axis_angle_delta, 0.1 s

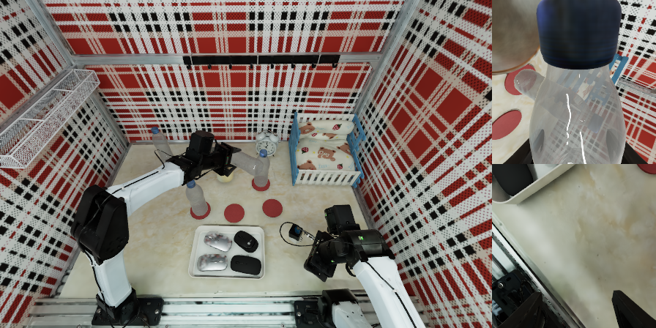R 137 -258 123, 16 22 -96, 85 -53 2, 65. L 473 -13 199, 55 -67 -50, 49 -22 84, 57. Camera -49 -60 796, 64 1 -77, 1 -100 0

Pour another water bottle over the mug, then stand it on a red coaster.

right position: 0.0 0.0 0.0; rotation: 0.36 -0.93 0.12 0.1
left position: -0.1 -1.1 -0.6; rotation: -0.91 0.39 0.11 6.4; gripper: 1.8
